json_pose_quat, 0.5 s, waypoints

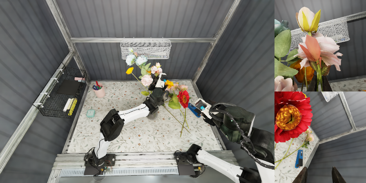R 172 -296 420, 93 0 -36, 31 -53 79, 39. L 426 -80 364, 99 1 15, 4 -97 -25, 7. Camera -123 56 894, 63 -1 -78, -2 -100 0
{"right": {"position": [0.172, -0.296, 0.420], "rotation": [0.274, 0.723, 0.398, 0.494], "gripper": 0.039}, "left": {"position": [0.426, -0.080, 0.364], "rotation": [0.098, -0.646, 0.081, -0.753], "gripper": 0.007}}

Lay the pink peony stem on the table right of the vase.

{"right": {"position": [0.176, -0.314, 0.459], "rotation": [0.363, 0.687, 0.374, 0.507]}, "left": {"position": [0.401, -0.062, 0.479], "rotation": [0.098, -0.574, 0.059, -0.811], "gripper": 0.001}}
